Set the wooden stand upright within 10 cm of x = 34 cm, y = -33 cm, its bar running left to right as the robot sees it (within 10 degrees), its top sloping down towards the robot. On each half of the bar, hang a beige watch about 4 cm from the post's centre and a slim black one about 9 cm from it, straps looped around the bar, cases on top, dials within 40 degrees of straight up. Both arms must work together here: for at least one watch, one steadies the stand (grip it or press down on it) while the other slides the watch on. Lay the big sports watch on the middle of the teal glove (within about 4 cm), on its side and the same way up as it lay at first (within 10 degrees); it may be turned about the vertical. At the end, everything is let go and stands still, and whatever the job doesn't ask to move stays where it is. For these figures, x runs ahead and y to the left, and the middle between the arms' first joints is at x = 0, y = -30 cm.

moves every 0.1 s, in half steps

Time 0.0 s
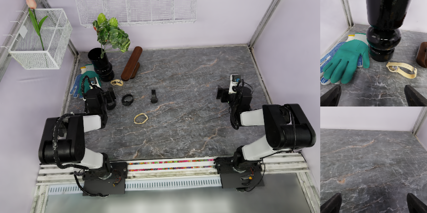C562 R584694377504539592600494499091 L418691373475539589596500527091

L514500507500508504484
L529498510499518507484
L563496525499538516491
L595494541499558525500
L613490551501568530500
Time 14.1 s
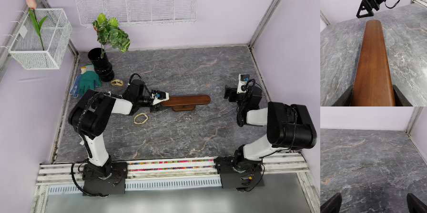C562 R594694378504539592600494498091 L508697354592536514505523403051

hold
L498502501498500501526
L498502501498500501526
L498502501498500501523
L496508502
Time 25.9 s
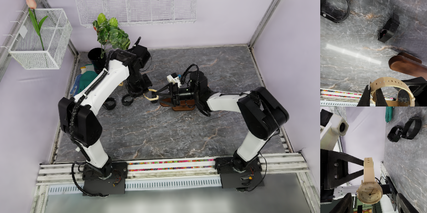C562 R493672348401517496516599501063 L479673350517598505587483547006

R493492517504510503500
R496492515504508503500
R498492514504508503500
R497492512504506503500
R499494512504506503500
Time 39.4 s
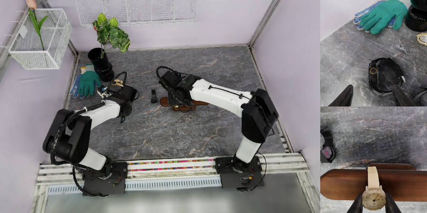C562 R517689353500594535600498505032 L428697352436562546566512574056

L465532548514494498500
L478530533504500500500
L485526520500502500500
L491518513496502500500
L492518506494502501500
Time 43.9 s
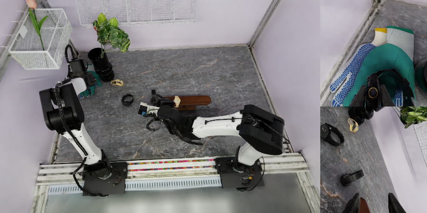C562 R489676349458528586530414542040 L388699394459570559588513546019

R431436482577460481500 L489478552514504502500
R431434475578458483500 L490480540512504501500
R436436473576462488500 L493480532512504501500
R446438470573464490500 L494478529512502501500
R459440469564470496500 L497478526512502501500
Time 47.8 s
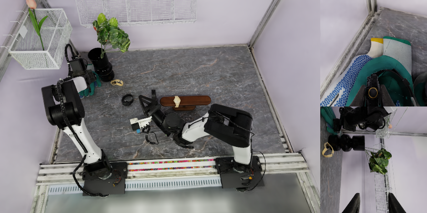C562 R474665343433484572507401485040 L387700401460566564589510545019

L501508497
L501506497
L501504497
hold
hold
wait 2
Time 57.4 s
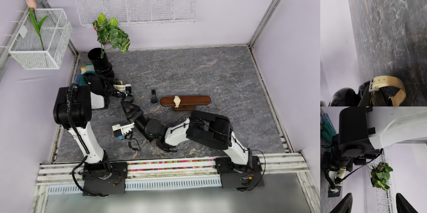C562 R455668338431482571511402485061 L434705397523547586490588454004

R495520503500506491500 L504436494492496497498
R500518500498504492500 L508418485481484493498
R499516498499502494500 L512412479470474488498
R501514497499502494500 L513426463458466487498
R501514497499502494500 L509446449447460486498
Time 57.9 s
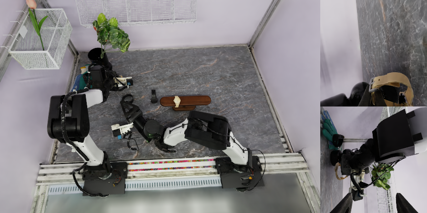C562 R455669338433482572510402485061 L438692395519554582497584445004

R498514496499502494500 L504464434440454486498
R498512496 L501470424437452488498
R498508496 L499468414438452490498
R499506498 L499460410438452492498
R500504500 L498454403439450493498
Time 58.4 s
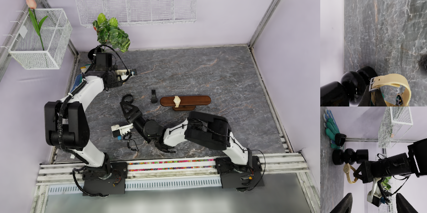C562 R454670338433484573507401485061 L442682386506579561520559422004

L500450398438450496498
L498454394439452498498
L497464391438454501498
L496482393438458501498
L495490396439460502498
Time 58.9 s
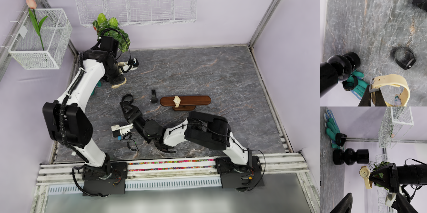C562 R454670338433484573507401485061 L445671375498592540539537416004

L493490406449466504498
L492486418456472505498
L492488431467478505498
L489490445474484506498
L491496458482490504498
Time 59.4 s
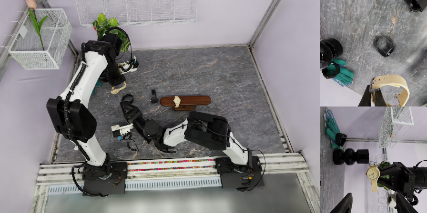C562 R454670338433484573507401485061 L446668365494598519552519417003

L492496469486494504498
L491496477491496504498
L494496483493496503498
L495494485495498503498
L494494487495498503498
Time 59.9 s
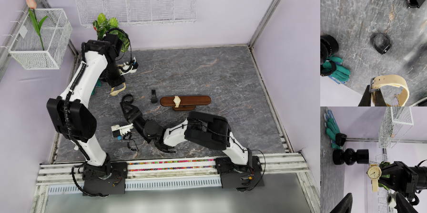C562 R454670338433484573507401485061 L446668362493599515554516417003

L495496489
L497496493
L497500495
hold
hold
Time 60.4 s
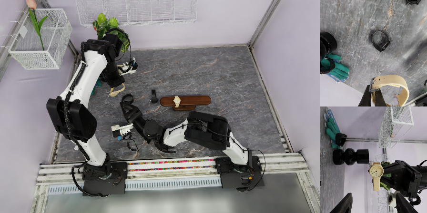C562 R454670338433484573507401485061 L445668361492599513554515417003

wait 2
R491496513502502499500
R479490526503506496500
R461482548504510494500
R449472564506514493500
R454478566504512494500
R466490563503510492500
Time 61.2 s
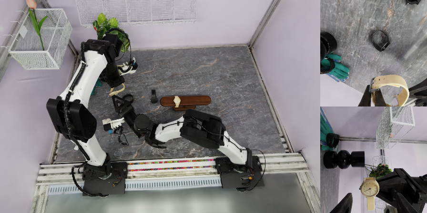C562 R446666343436482574507402482061 L445668361492599513554515417003

R479504545500506491500
R486506531500502491500
R491500518
R495494513
R496490511
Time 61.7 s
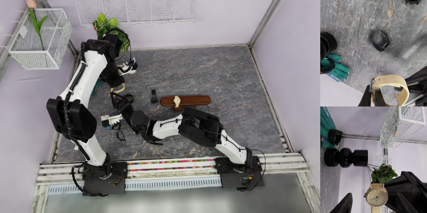C562 R444668348437485576502402483061 L445668361492599513554515417003

R496490511
R496490511
R496488511
R498490510
R498496505
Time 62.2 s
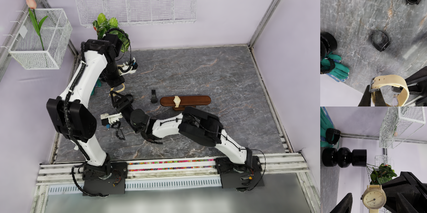C562 R444667350437485577502402482061 L445668361492599513554516417003

R498500501
hold
hold
R498498501500500500467
R497498504500500500467
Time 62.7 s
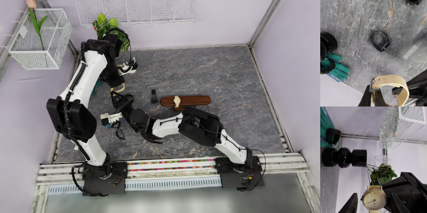C562 R443667350437485576502402482039 L445668361492599513554516417003

R497498504500500500481
hold
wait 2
R501498502498500501506
L500500500500500500522
L500500500500500500522
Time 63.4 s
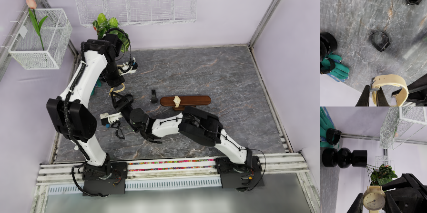C562 R443667350437486576501402482031 L445668361492599513554516417016

L500500500500500500516
R503496501
R502494499
R502494499
R502494499
R502494499
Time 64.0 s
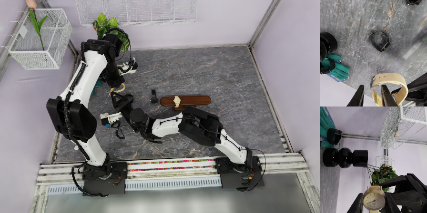C562 R443668350437486576501402483031 L445668361492599513554516417024

R500494500
R502496499
R501512506493498499500
R500530513485496496500
R506566537463494493500
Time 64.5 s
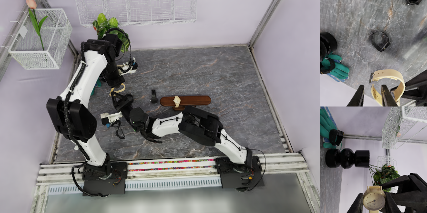C562 R443670352436489576501401487031 L445668361492599513554516417024

R517596558447494490500
R543598586437502492500
R566584601432508497500
R586552607436516504500 L501484497
R599520606441522510500 L502468495
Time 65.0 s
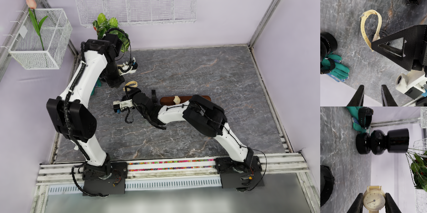C562 R453687370441518579497402520031 L445668361492599513554516417024

R609496594445526515500 L513438490504502498500
R615490587449528518500 L522414481508504494500
R624492570448530516500 L554434470519514480500
R632500559446532517500 L579462462527522467500
R640508533441536515500 L606504458525532455500
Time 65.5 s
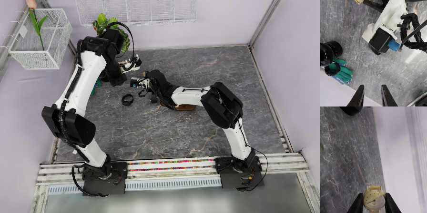C562 R480685393458539582517415550031 L453659357501598522549519415024

R647520510436538515500 L623520475530540446500
R649532482434540514500 L626540491529544440500
R651542464431542513500 L624550501527548436500
R652544452433546512500 L627540493531552434500
R656540446433548512500 L632522484538556431500
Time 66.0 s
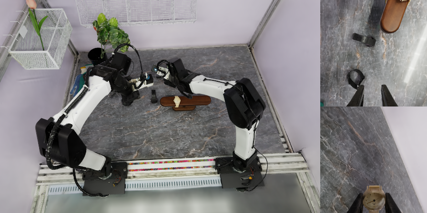C562 R506687395474562574540437567031 L470673350531592523534512407024

R659532444438554514500 L629518492539558428500
R660526441441556515500 L621518507536558427500
R659520438445560515500 L591524537534550431500
R657516434448562516500 L564532551529544435500
R654514424449564518500 L534528553524534444500
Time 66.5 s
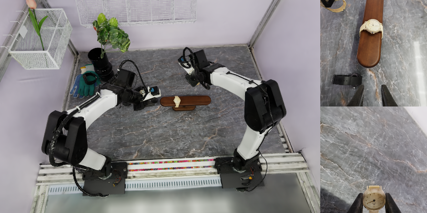C562 R540689390493582557574466558031 L488689349569570517510514401024

R648512414449566518500 L519514549525528450500
R637514397447568519500 L515494533525522459500
R624514383445568519500 L512486521522518467500
R605516368443568520500 L510480511516514477500
R590516358441568521500 L507482506512510483500
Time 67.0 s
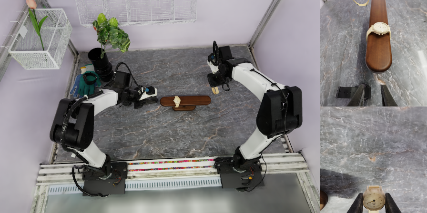C562 R567688378502594534597489524031 L489692355581556516505520402024

R546514374450552517500 L505484502507508488500
R509514394459538513500 L503488501505506491500
R478512422470520507500 L502490499503506492500
R464510442479510503500 L500490500503504492500
R468506456485504501500 L500492500503504492500
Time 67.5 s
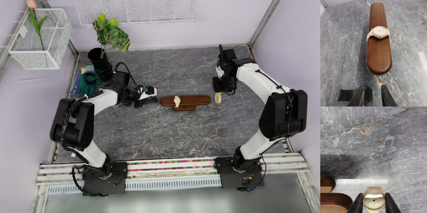C562 R569689367501598519600498504031 L489691355583554515503522403024

R478504464488502499500 L500494500
R493504470490500498500
R499504474490498498500
R499504474490498498500 L501504497
R499504474490498498500 L499504498
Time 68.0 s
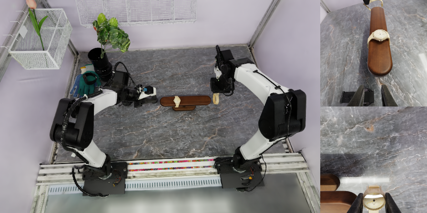C562 R567689366501598518600499502031 L490689355585551515503524403024

R500504476490496498500 L499504498
R500504476492496497500
R499502479493496499500
R499502485495496498500
R501502488
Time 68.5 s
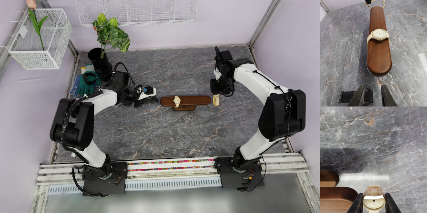C562 R566689363501599514600498502031 L490690355585551514503523403024

R501500493
hold
hold
hold
hold
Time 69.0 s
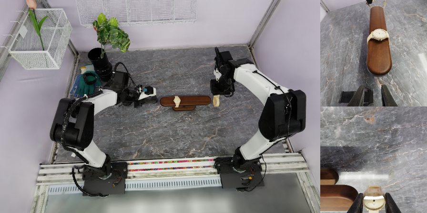C562 R566689362502599514600498503031 L490690355585551514503523403024

hold
hold
hold
L500500500499500503540
L500500500499500503540
L500500500499500503533
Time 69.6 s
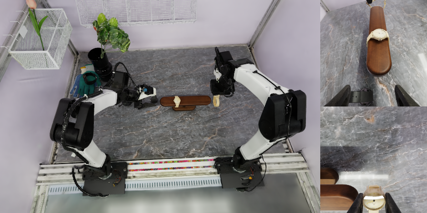C562 R566689362502599514600498503031 L490690355585551514503523403066

L500500500501500502512
L499500503501498502506
hold
hold
hold
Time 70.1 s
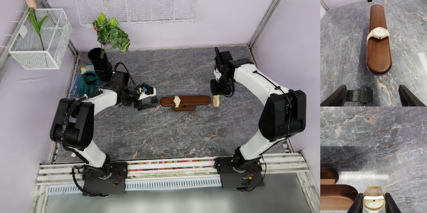C562 R566689362502599514600498503031 L489690355584552515503523403075

L512500497
L523504491
L546514489502496499500
L566524486
L573526496
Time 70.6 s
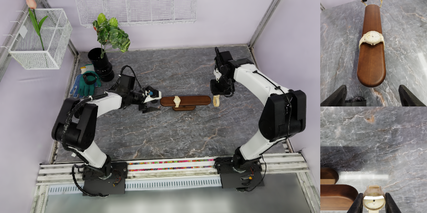C562 R566689362502599514600498503031 L496693352584553513501523403075

L571524510501494497500
L556522520501492497500
L547516520503492496500
L536502520505492496500
L530494521506494495500
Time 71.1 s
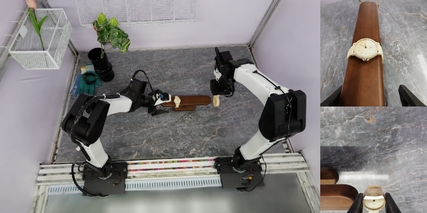C562 R566689362501599514600498503031 L506699351583554514503521402075

L520490519506494495500
L513490518505496496500
L511490515505498496500
L510490513505498496500
L510490513505498496500
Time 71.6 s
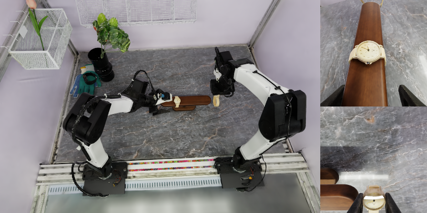C562 R566689363501599514600498503031 L507699352583554515504521402075

L510490513
L510492511
L506494508
L502496504
hold
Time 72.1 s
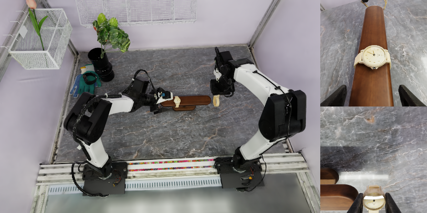C562 R566689363501599514600498503031 L508698354584552517505523403075

hold
hold
L500500500500500500460
L499500498500500500460
L499500498500500500460
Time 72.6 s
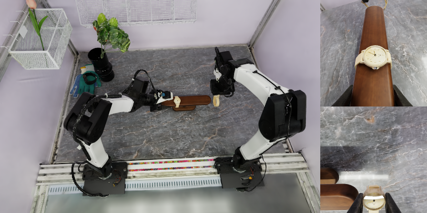C562 R566689363501599514600498503031 L508698354584552517505523403050

L499500498498500501460
L499500498498500501460
L499500498500500500460
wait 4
R496500502
R491500504501498502500
R478500506
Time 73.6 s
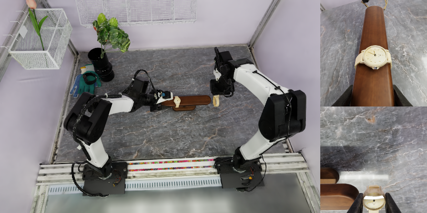C562 R566689362501599514600498504031 L508698354584552517505523403051

R468500507500496500500
R461500505
R461500507
R465502510
R469506508
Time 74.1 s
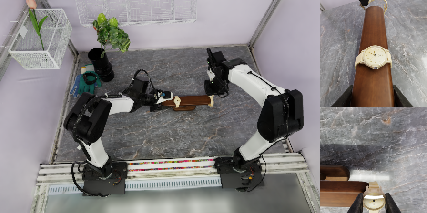C562 R558689362500599515600499508031 L508698354584552517505523403051

R466506507
R463506506
R457504507
R445502506500504504500
R432500506499502507500
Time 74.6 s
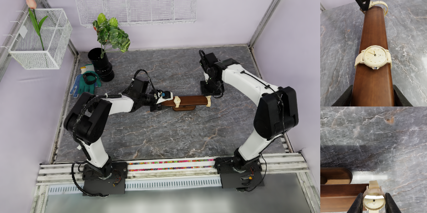C562 R556690362506599515600493506031 L508698354584552517506523403051

R423498506499502512500
R421498507499502512500
R427498506498504510500
R435500507498504510500
R439500507498506510500
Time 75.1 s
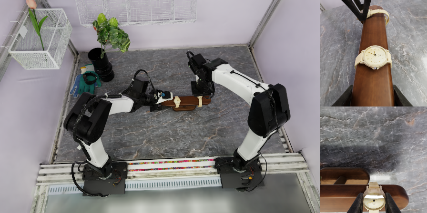C562 R544689361504599515600494508031 L508698354584551517505523403051

R449500504499506507500
R456500505499504507500
R463500506499504507500
R469500508499504507500
R473500508499502507500
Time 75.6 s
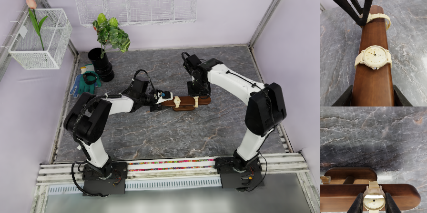C562 R540690361504599515600495506031 L508698354584551517505523403051

R476500509499502507500
R477500509498502505500
R476500509498502505500
R477500509498502505500
R481500507
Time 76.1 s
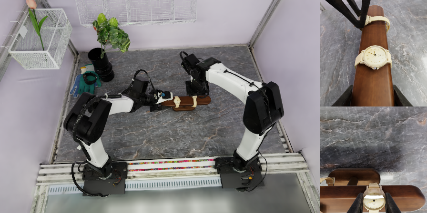C562 R538689362503599515600496506031 L508698354584552517506523403051

R491500504
R495500504
R497500504
hold
hold
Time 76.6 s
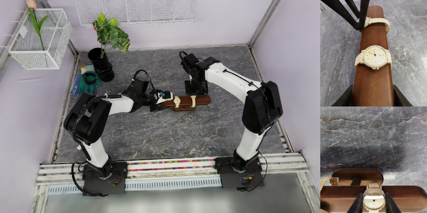C562 R537690362502599514600498505031 L508698354584552517506523403051

hold
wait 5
R501500502502498499514 L500500500498502501526
R501500502502498499508 L500500500498502501526
L500500500498502501523
R508504494 L503494505
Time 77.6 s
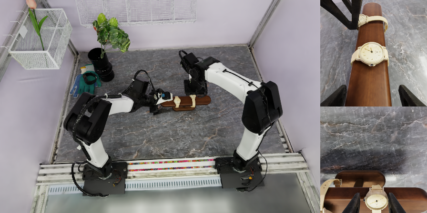C562 R536689363500599516600499505040 L507699353583553516505521402075

R510504493 L503492507
R510504493 L503492507
R510504493 L503496505
R509494491 L488492503
R508484489 L472486502
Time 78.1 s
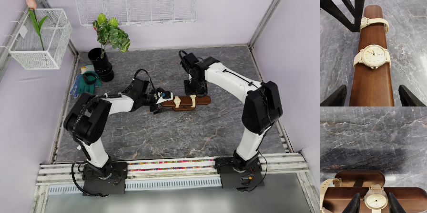C562 R536689362501599515600499506040 L507698353584553516504522403075

R505460482499502503500 L443476501
R499436479502506508500 L416464500503498501500
R480422458508514527500 L405466501502496510500
R462416438513524547500 L408480497501498520500
R450424418513532565500 L415504498497498537500
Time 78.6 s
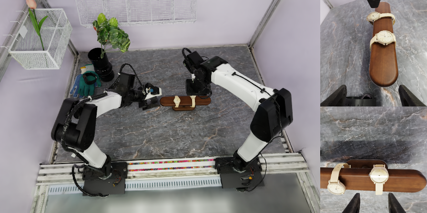C562 R534679355491598518600509501040 L493691357581555521506527404075

R441436413511536574500 L417516506498494547500
R434442421507536581500 L417520513498494556500
R427440426507536585500 L412522515498494561500
R428436432506532588500 L409522519495496564500
R429430434505530589500 L406528516492496566500
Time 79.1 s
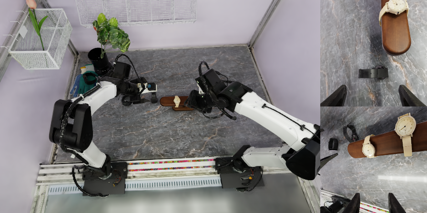C562 R527672338458587528587547486040 L482689362564573525500532405075

R437430446503526585500 L401538510486498569500
R443430454502522579500 L397546502480498569500
R453438467500518566500 L396544501478500570500
R460444472501514557500 L396538501477500568500
R471452485501510544500 L403532497476502562500
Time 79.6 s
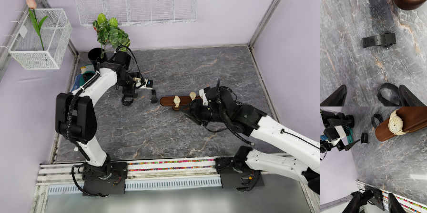C562 R520664326431563535560577478040 L468690369534591524489529405075

R479462492500508533500 L408530493477502558500
R485470501502506523500 L418528486477502549500
R487478502501504517500 L428524483479502543500
R490484502503502512500 L440522482481500534500
R493484503502502510500 L452522483483498526500
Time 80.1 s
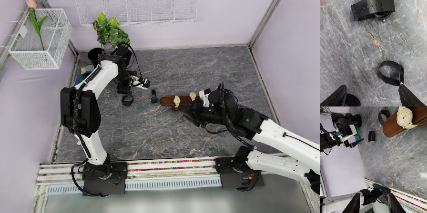C562 R518661324425556536550583475040 L458690371510598517480519404075

R493486503504502509500 L461522483484498518500
R495486503504502509500 L468522484487498515500
R495488503503502507500 L473520486490496511500
R497492504503502505500 L478520486489496510500
R500496504 L479520488489496510500
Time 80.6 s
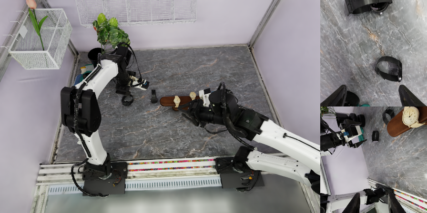C562 R517659325423553537547585476040 L456690371506599516478517404075

L481520487490496507500
L484516490492496506500
L488510493494498505500
L493506494
L497504495
